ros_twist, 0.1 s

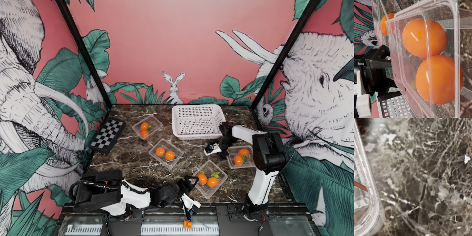R 284 -162 39, -22 48 -85, 92 38 -3, 80. L 114 -32 95, 48 -80 -37, -18 32 -93, 79. Camera -122 61 882, 64 -1 -77, 0 -100 1

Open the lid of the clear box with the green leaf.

right_twist: {linear: {x: -0.021, y: 0.023, z: 0.002}, angular: {x: 0.00, y: 0.00, z: 0.00}}
right_gripper: {position: 0.080}
left_twist: {linear: {x: -0.001, y: 0.002, z: -0.006}, angular: {x: 0.04, y: 0.00, z: -0.01}}
left_gripper: {position: 0.080}
